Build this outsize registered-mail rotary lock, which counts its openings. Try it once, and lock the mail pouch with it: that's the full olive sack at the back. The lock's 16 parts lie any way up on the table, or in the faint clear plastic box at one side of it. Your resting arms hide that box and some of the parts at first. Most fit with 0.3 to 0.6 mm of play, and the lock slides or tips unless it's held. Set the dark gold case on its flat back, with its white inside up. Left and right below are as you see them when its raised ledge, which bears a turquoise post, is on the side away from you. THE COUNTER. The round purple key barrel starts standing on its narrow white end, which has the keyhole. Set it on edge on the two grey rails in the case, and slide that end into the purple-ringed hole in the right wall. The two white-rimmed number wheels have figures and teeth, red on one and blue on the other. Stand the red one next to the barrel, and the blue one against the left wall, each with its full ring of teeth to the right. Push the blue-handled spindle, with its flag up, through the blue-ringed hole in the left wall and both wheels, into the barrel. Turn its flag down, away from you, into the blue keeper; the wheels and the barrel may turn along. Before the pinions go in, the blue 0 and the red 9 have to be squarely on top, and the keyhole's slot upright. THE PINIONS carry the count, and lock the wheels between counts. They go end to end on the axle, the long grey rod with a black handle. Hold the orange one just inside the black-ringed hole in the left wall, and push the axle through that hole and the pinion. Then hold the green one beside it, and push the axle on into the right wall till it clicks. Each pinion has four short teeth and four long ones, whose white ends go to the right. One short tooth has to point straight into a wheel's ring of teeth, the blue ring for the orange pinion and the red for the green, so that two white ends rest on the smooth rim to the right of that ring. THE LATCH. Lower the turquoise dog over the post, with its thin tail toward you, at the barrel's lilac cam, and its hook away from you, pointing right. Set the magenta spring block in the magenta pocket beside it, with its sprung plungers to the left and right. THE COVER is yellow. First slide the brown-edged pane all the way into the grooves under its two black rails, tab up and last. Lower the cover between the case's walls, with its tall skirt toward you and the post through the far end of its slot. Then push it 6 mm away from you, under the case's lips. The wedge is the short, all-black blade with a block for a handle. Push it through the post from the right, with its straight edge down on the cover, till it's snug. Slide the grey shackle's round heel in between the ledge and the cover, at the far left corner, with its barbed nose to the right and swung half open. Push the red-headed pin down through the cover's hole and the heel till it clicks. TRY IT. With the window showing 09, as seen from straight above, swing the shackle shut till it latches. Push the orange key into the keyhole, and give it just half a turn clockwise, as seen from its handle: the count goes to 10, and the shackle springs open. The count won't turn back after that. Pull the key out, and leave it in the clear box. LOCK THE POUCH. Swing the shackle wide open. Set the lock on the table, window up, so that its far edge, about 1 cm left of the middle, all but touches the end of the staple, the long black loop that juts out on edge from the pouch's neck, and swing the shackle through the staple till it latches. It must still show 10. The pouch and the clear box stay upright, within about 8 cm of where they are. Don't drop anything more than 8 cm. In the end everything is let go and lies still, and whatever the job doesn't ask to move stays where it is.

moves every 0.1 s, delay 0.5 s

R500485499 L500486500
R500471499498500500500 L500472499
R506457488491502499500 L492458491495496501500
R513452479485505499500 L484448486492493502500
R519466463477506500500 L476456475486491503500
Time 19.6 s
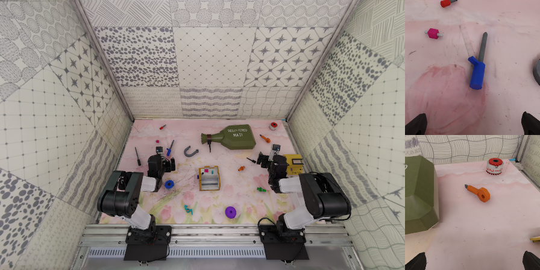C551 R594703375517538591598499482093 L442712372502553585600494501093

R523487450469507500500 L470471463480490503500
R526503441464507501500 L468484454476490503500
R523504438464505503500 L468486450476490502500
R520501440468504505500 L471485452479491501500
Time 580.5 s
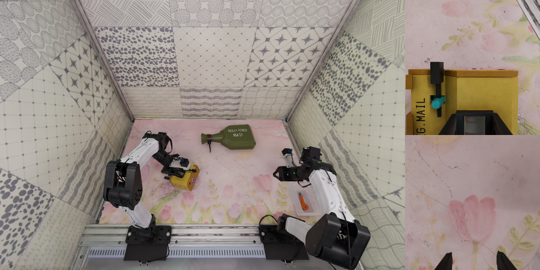C551 R590694340473589537596525511044 L473693338560577478466500406034

R466496538500499512500
R465496537499498512500
R466495535499498511500
R474496527500498508500
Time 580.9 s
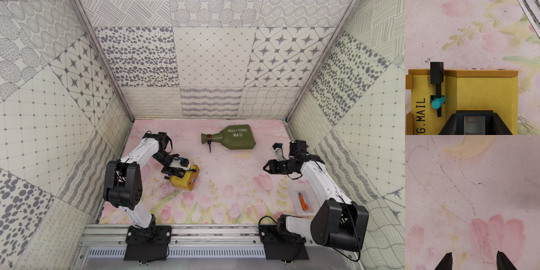C551 R580694350462586535593535514044 L473693339560577478466500406034

R478497522499499507500
R480498519498499506500
R481499519498498506500
R482500517498498505500
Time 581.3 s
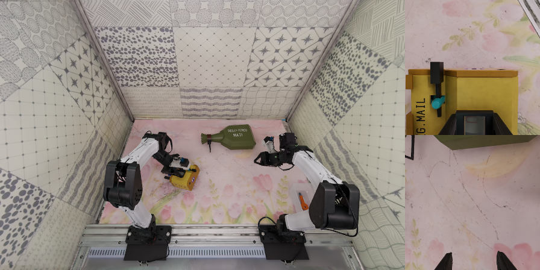C551 R570694360452582531587546516044 L473693339560577478466500406034

R485500513499498505500
R487500512499499504500
R488500510499499503500
R488500511499499503500
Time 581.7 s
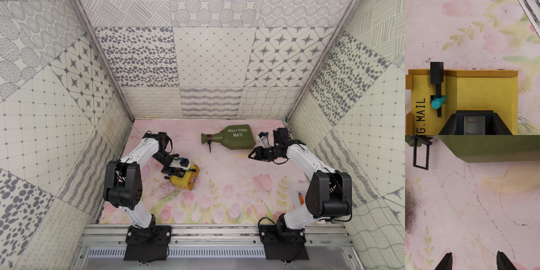C551 R564693365446579529584551516044 L473693339560577478466500406034

R488501511499498503500
R488502510499498503500
R491502507
R493502505
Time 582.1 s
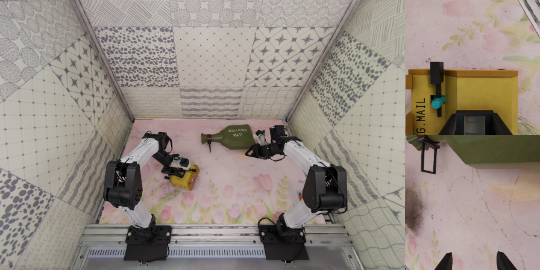C551 R561693368443578527582555516044 L473693339560577478466500406034

R494502504
R495502504
R495502504
R495502504
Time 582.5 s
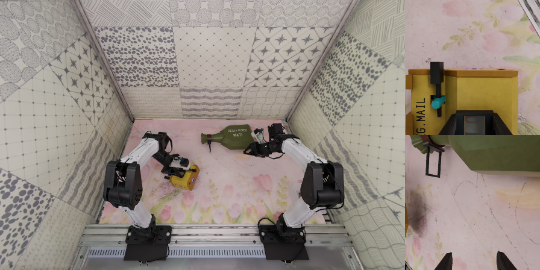C551 R559693370441576525580557517044 L473693339560577479466500406034

R496502504
R498501503
R499500502
hold
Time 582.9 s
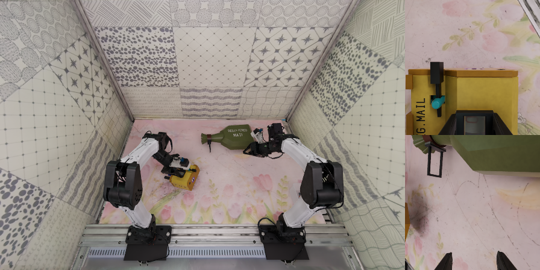C551 R559693370440576525580557517044 L473693339560577479466500406034

hold
hold
hold
L513502507499498504490
